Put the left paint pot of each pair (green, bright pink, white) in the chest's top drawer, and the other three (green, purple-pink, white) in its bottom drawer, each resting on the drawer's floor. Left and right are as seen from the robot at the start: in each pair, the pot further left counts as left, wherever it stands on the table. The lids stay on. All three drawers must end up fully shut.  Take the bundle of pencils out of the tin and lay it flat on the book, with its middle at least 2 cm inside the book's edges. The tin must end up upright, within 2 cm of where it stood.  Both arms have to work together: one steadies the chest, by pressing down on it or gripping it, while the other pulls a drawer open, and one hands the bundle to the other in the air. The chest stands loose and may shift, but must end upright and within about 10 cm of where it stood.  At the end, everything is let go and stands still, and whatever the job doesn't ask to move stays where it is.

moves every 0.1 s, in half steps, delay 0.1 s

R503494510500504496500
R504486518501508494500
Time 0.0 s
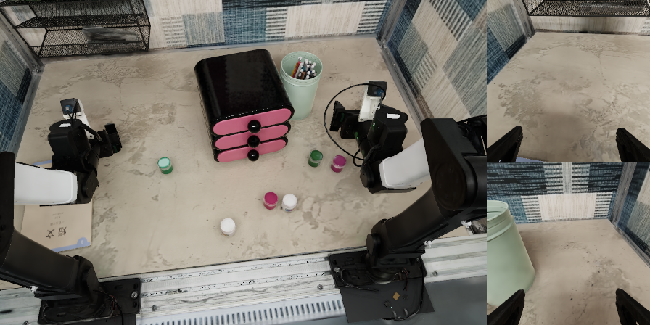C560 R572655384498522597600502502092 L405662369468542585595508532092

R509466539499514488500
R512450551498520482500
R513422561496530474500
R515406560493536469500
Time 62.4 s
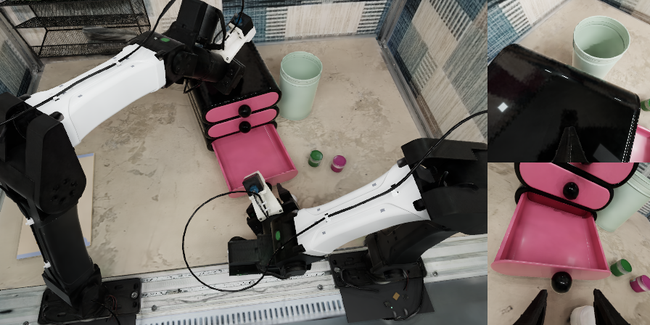C560 R518657330498544590593468517047 L501632385550569553571502429000

R622442597469596533500 L486544477481500512500
R633448582465594533500 L486538477481500512500
R642452557467590535500 L486522477481500512500
R643452539467590537500 L486506479481500512500
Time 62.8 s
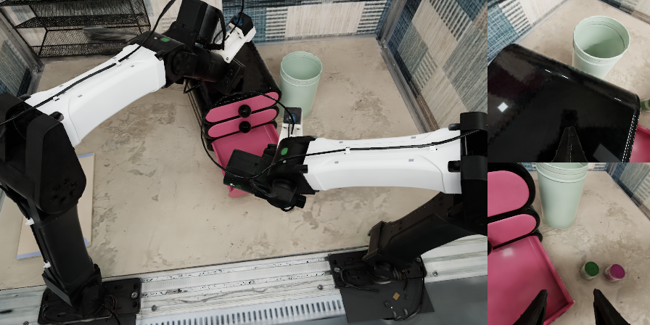C560 R536646348531559574594491468047 L500632385550569552571502429000

R645450513470588540500 L490486479483502511500
R645448499474588542500 L494466479487502509500
R639450476478586542500 L513454469493512511500
R628450463480582542500 L531442463499522512500
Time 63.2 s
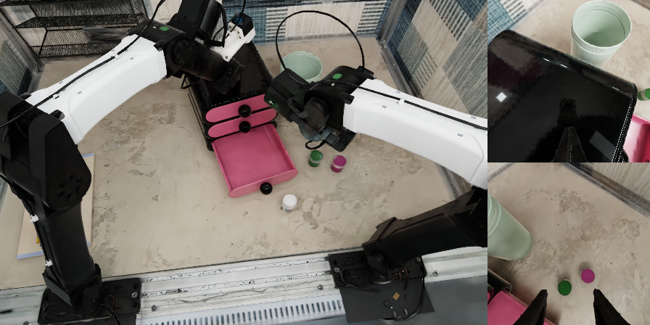C560 R555637354544574552571507430047 L499632382546576546571500429000

R605458451485572537500 L562450437503544516514
R585464445487562533500 L582466413504560522509
R559476449488546525500 L586506389501576532522
R542482455488534519500 L583536375499586540514
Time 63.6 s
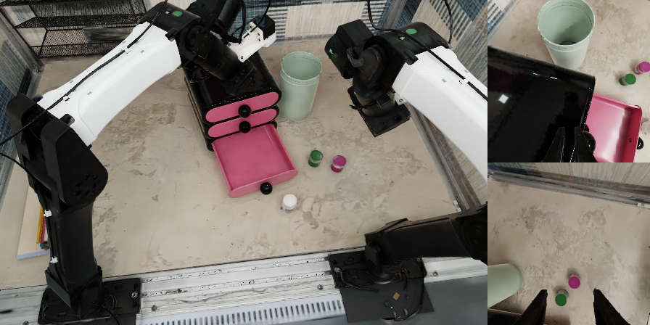C560 R573629350543584532536517408047 L508628373545582535556505417014

R527490466491522511500 L568566363494596550529
R516496473492512505500 L554580360493602556521
R510498481494506501500 L537586357493606558532
R507498487494504499500 L521588355493610558521
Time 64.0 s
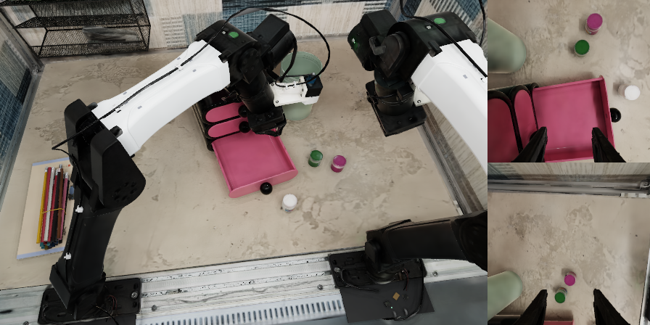C560 R576627346540588525523516404047 L521645349530595507503506400055

R509498491 L514572367496608550515
R509498493 L516558381499604540505
R508498495 L524540414504584522500
R506498495 L529526440509566507500
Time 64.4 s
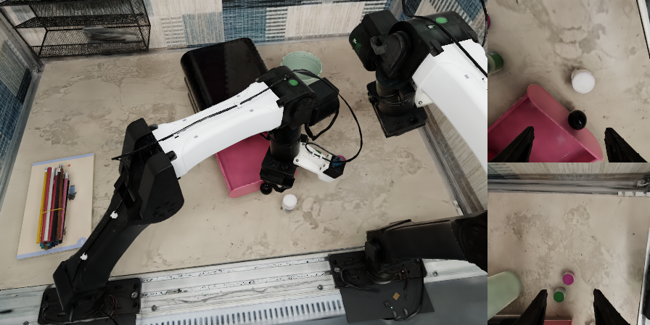C560 R577627346540589524522516404047 L525660328504600493453496412070

R504500498 L522514474508540499500
L516510495506522495500
L515494509507512491500
L513490509505508490500
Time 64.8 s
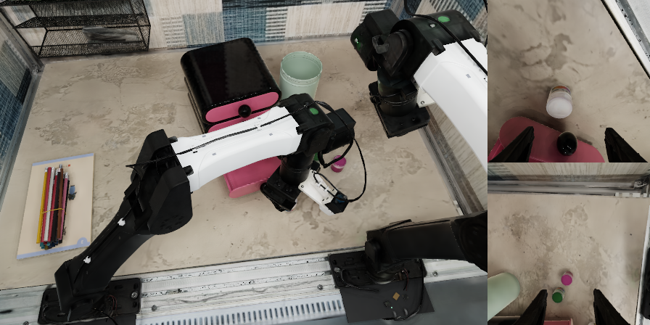C560 R577626345540589523521515404047 L527664323500600494440495420070

L511482507505506490500
L511476507505504490500
L512474505503502490500
L511472507503502490500
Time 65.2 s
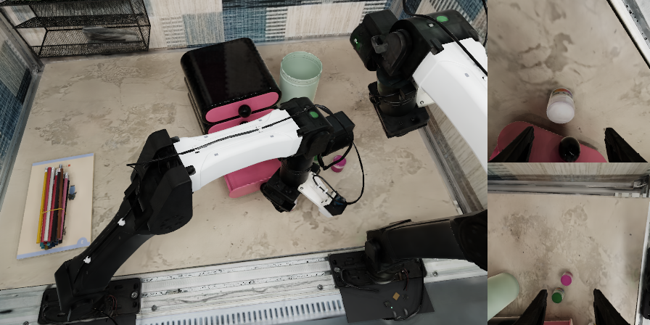C560 R577627345541589522521514403047 L527666323500600494438496421070

L512472505503502490500
L510474505503502492500
L510474503503500492500
L506478503503500494500
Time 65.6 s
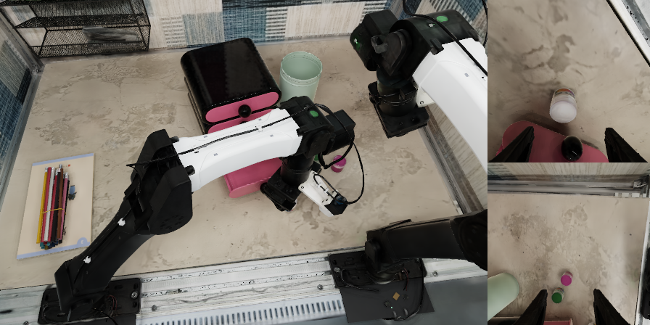C560 R577627345541589522521514403047 L528665324502600495437498422070

L502484500
L500490500
L500494498
hold
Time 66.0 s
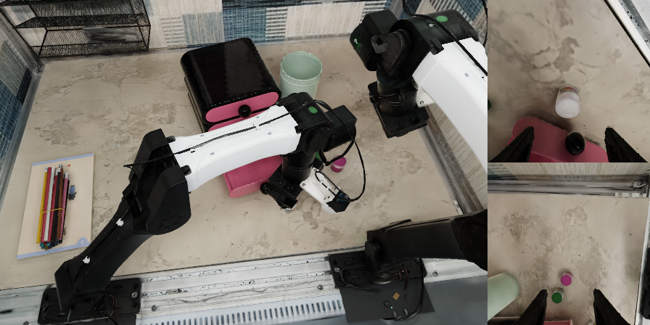C560 R577627345541589522521514403047 L529663324504600496437500422070

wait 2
L498508498
L500516498
L502532500
L502550502
L504562502
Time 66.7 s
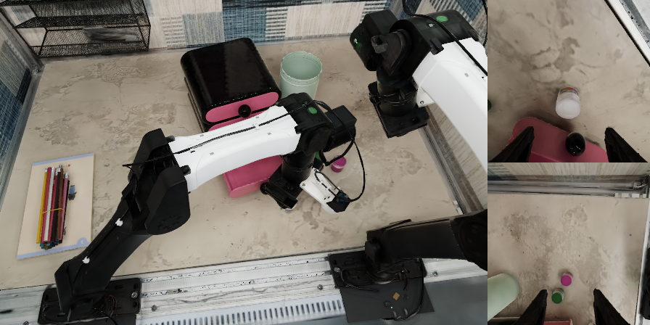C560 R577627345541589522522514403047 L528665324504600496437499422070

L506564505
L507558507
L508556505
L506550505
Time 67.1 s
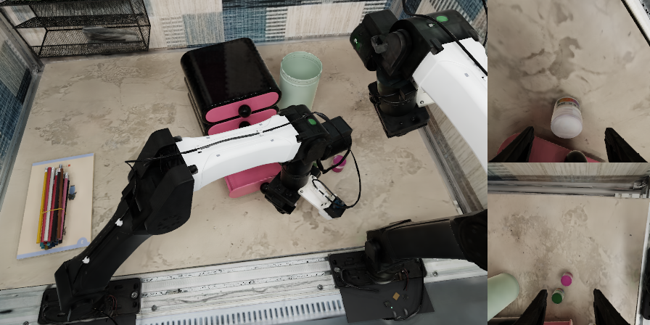C560 R577627345541588522522514403047 L529671324504600496437499422070

L504544502
L502536502
L500532502
L498526500498500502486
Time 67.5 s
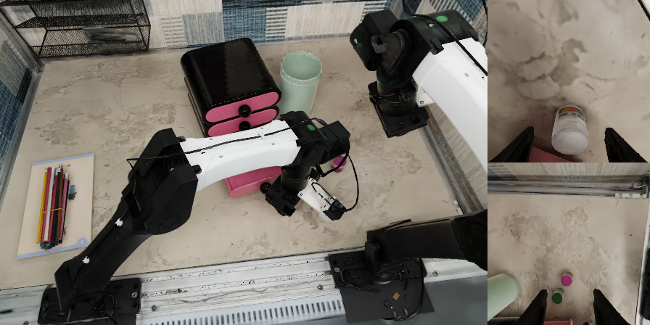C560 R577627345541588522522515403047 L529674324505600497437501422070

L496526500498500502486
L494526499498500504478
L494526499498500504485
L496520500498500504471
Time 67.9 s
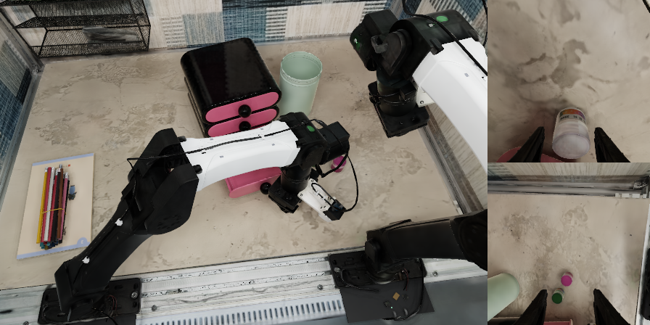C560 R577627345541588522522515403048 L530675324505600497437501422046

L496520498498500502478
L496518498498500504468
L496518498498500504468
L496506498498500504468
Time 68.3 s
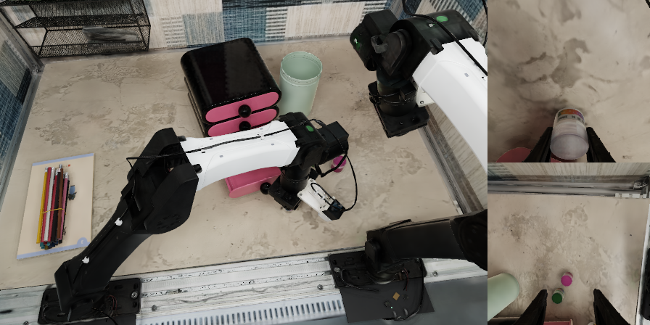C560 R577627345541588522522515403048 L529675325506600497438501422033

L496492498
L496472498
L496454498
L489426507498498498490
L479408512497494494490
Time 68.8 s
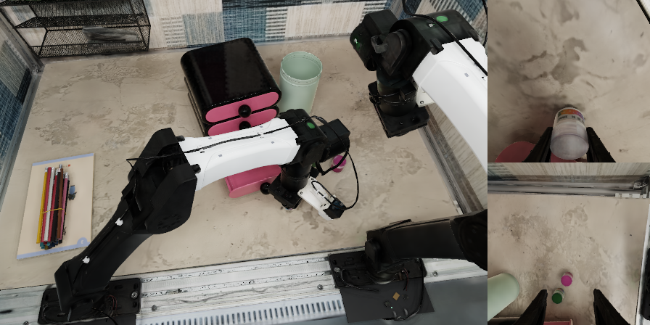C560 R577627345541588522522515403048 L529672325505600496438500422033

R494510503498500504500 L452402526495488494490
R487520507497500506500 L432386538495482490490
R471544514493502511500 L409384554501478490490
R454564518489504515500 L390396561503474494490
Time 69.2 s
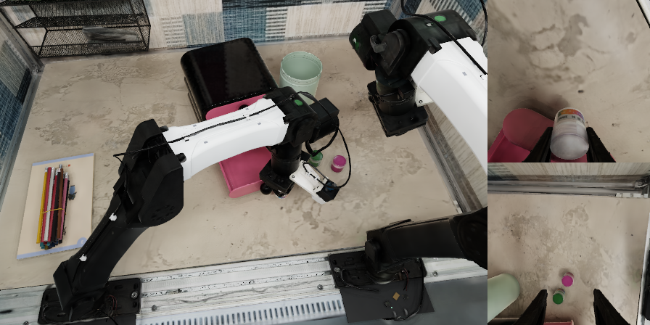C560 R577628347541589522521514403048 L521662332508599494445499416033

R434594520484508523510 L385430552504476502490
R420612523481512528510 L392460547503478506490
R416620515483514531516 L415488529503484508490
R419618511485516531511 L438500523505488506490
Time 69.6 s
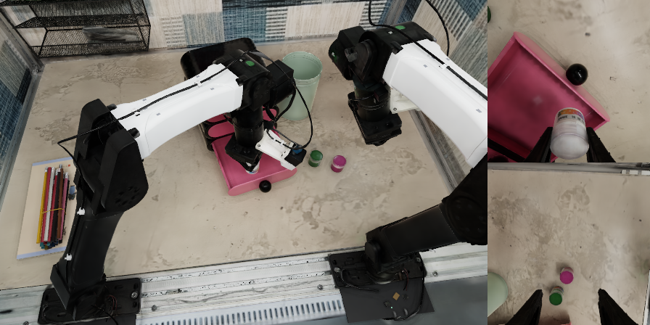C560 R569644350535593510518503402062 L503657341506600493459496409033

R433602504490514527508 L471502514510496501490
R446590503494512524500 L491500511512500497490
R462566501498510518500 L503486510512500495490
R472550500501506514500 L507474513513500493490
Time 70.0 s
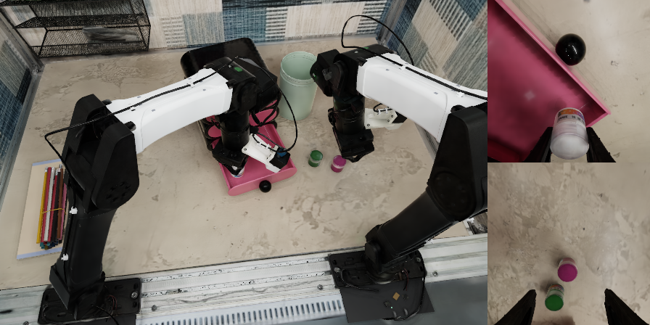C560 R563659350528596503513499401070 L498663341503600491460493408033

R478530498501504510500 L505466510513500493490
R482518496499504508500 L503466508510500495490
R485510493497504508500 L501466506510500497490
R485510491495502506500 L501464506510500497490
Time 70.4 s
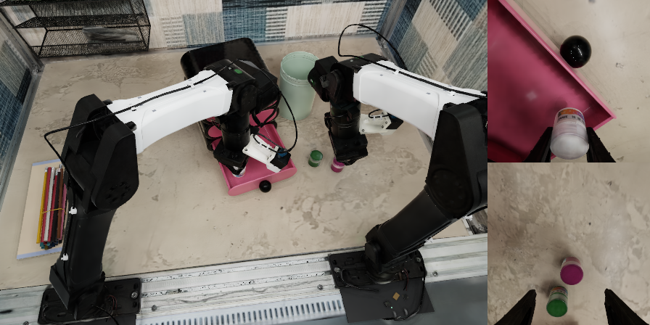C560 R562661352526596505512502401070 L499663342504600493460495408033

R487508489495502506500 L499468506508500497490
R487508487495502506500 L502474504506500497490
R489506487495502506500 L502486502
R493506489 L502496500
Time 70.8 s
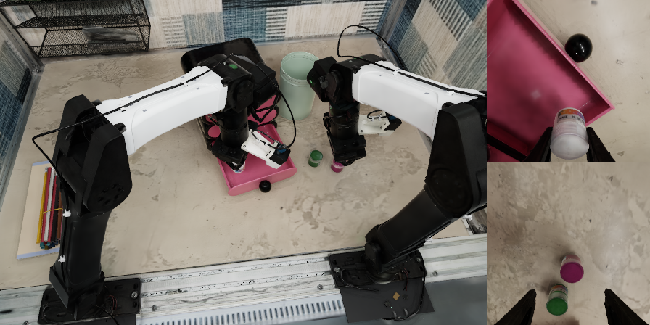C560 R561662351525597504511501401070 L499659343506600497460499408033

R497502494
hold
hold
hold
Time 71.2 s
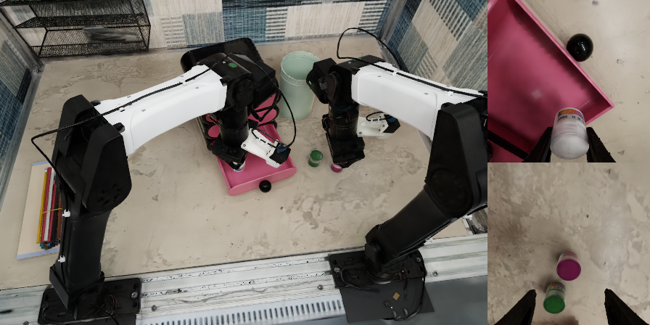C560 R560663350523597503510500401070 L499659343506600497460500408033

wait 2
L500512500
L500520504
R502508500 L497538508
R504516500 L493554509
R506530505 L493564507
R505542510 L495562508
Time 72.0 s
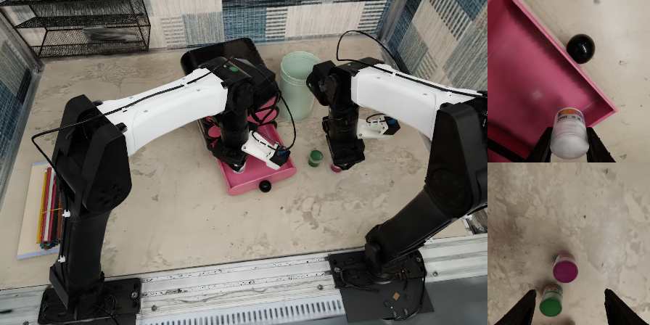C560 R560664349524597501510499401070 L499663342505600497460499408033

R507550515 L499554510
R507554517 L499550510
R504548520 L497542508
R504540522506498501500 L495536506
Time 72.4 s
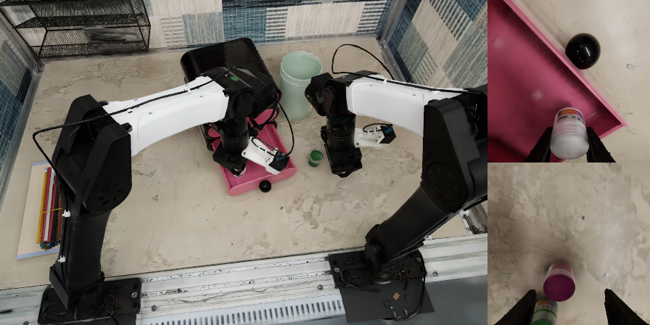C560 R561672348524597500510497401070 L499666343507600498460501409033

R504532522508498501500 L494534503
R504526520506498501500 L492534501
R507516517 L490534501495500506490
R505510516 L492530501495500506490
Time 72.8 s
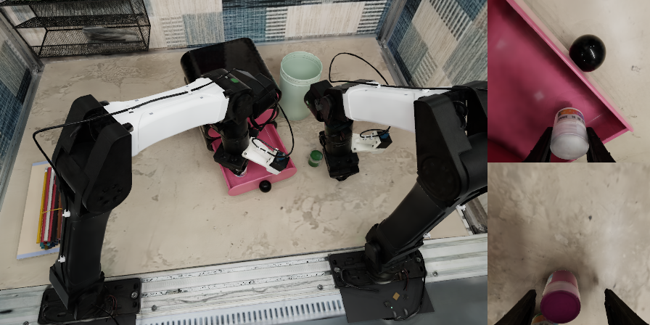C560 R561677349524597501511498401070 L499667343507600499460501409033

R505506512504500500486 L494524501496500504514
R505504510502500500486 L496514500498500502511
R507504509502500498478 L498504500500500500510
R507504509502500498485
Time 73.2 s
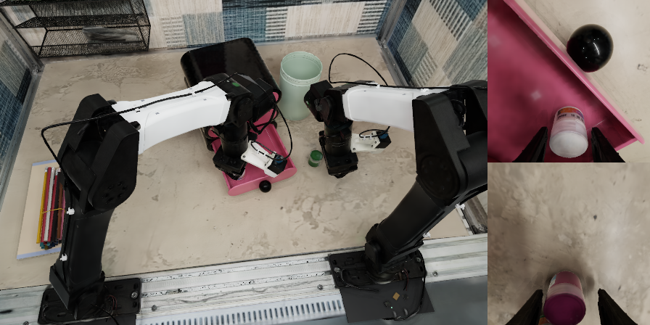C560 R561677350523597502511499401053 L499671343505600497460499409044

R505504508502498498471 L500486500
R503502506502498498478 L500472498
R504502502500498498468 L500454498
R504502502500500498468 L500434500
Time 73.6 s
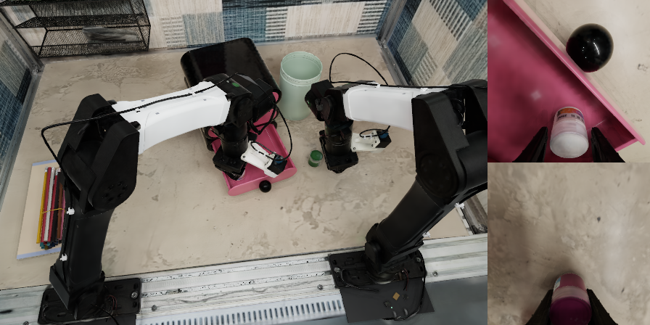C560 R561677350523597502511500401033 L498670343505600497460499409043

R504490502500500498468 L499420492504494504500
R502478502 L494416479507488511500
R500460502 L482430456516472523500
R498442502 L475442440527458532500
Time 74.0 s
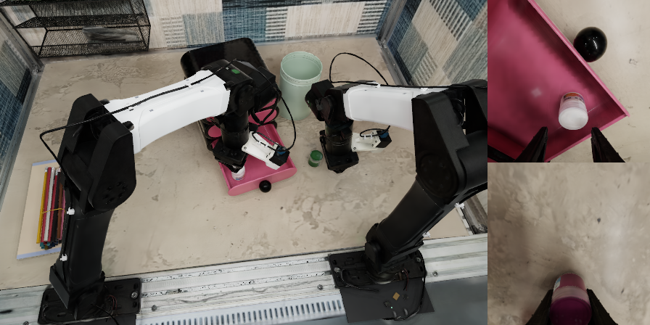C560 R561677350524597502511499401033 L498663344502600499462500407043

R498420504501490492490 L468448427547444536500
R498406502501478486490 L458452428565432536500
R480406504499458484490 L451450440582426525500
R455414504497442486490 L454444456597424513500
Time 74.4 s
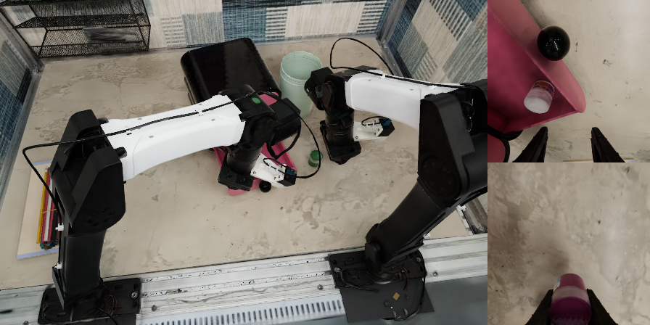C560 R560667353527596505519500402033 L496659329479596520482516403043

R417426505495422492490 L458436472603432497500
R389432506494410497490 L467430485604442483500
R370446499494404501490 L474430496593454474500
R362458492492404503490 L482432502583464467500
